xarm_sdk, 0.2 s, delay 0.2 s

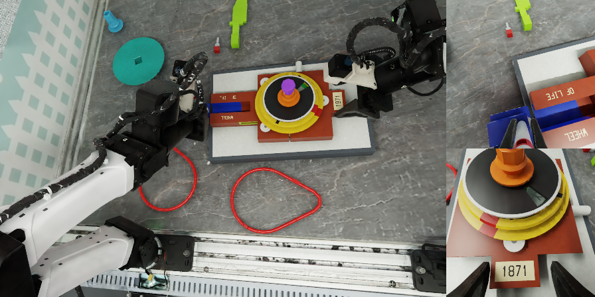R 325 -88 59, -1 71 -70, 100 2 1, 68. L 303 206 75, 69 -16 -70, -23 -97 -1, 11. Camera -1 3 712, 31 21 -93, 7 -98 -20
right.set_servo_cartesian([324.8, -88.4, 59.2, 178.8, -45.6, 92.1])
right.set_gripper_position(620)
left.set_servo_cartesian([302.7, 205.9, 75.3, -179.6, -45.2, -13.6])
left.set_gripper_position(96)

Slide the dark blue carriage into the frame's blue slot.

right.set_servo_cartesian([318.3, -87.5, 50.4, 181.0, -45.1, 90.6])
right.set_gripper_position(628)
left.set_servo_cartesian([302.8, 205.9, 75.5, -179.6, -45.1, -13.6])
left.set_gripper_position(0)
